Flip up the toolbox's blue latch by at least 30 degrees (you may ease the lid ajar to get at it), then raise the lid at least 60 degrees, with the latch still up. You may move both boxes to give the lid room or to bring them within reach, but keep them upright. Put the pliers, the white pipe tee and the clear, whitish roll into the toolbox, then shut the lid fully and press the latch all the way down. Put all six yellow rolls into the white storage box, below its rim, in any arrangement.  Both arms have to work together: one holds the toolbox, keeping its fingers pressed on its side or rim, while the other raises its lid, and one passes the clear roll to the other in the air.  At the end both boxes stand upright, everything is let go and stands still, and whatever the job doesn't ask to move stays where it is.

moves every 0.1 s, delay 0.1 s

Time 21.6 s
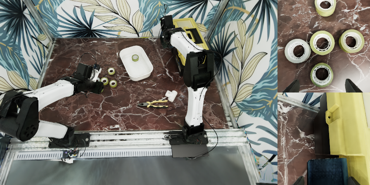C562 R552673433531571564588454509061 L443696367519584550593500464063

R488506494502493474500 L502529504
R491505494500493471500 L502523505
R491504493499494469500 L502518506
R489502494497494476500 L502512506
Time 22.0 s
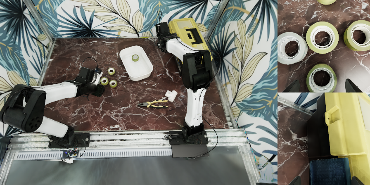C562 R552674433543558569578437505066 L443705366519585549594500465063

R491501495497494475500 L502507505
R491499498498494473500 L502504503
R493497499500495469500 L501504501
R494494501500495467500 L500505500
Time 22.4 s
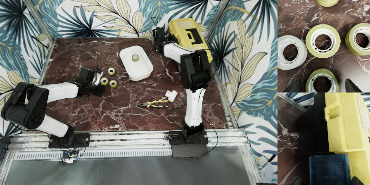C562 R554675431553548570564423505066 L443706368519584551594500465063

R494491501500495474490 L500506499
R494487502499495482490 L500505498
R493485502499495488494 L500503499
R492485502499495491500
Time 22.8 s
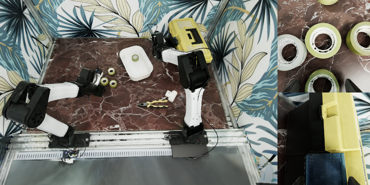C562 R556675431559536572548413504057 L443707368519585550594500465063

R491485502499495493500
R490484502499495494500
R490485502499496495500
R489485501500496495500
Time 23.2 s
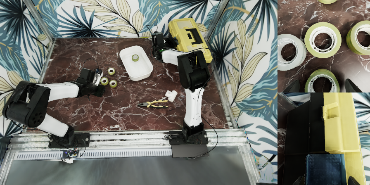C562 R556675431559535573546411505057 L443707368519585550593500464063

R489485501500496495500
R489485501500496495500
R492486501500497496500
R492487500500498497500
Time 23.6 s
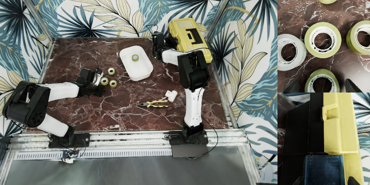C562 R556675432559534573544410506057 L443707368519585550593500464063

R493488500
R496489500
R500491501
R501494501
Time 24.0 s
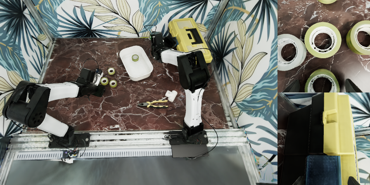C562 R553673431558533574542409508057 L443707368519585550593500464063

R501496502
R501496501
R501497501
R502497501
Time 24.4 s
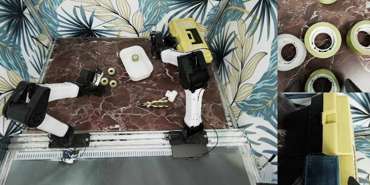C562 R553672431558533574541409508057 L443707368519585550593500464063

R502497501
R501497501
R500497501
R500497501
R501498501
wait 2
R503495503 L500500500500499500465
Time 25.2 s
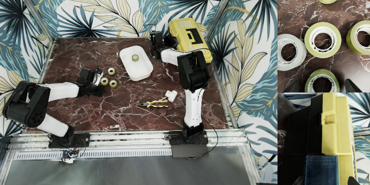C562 R553672432558533574542409508057 L443707368519585550593500464063

R507492505 L500500500500499500465
R508488506501501500493 L500500500499499500481
R511487506501501500493 L501500500500500500489
R510488504 L502485500498501501489
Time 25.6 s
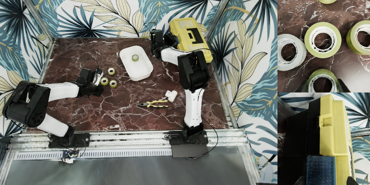C562 R553669433558532575543410505052 L443707368519585550593500464041

R509490501498500500500 L503470501497503501489
R508491499497499500500 L504456502496504502490
R507491498496499500494 L513454506495508502490
R505489498497499500494 L521462505491513503490
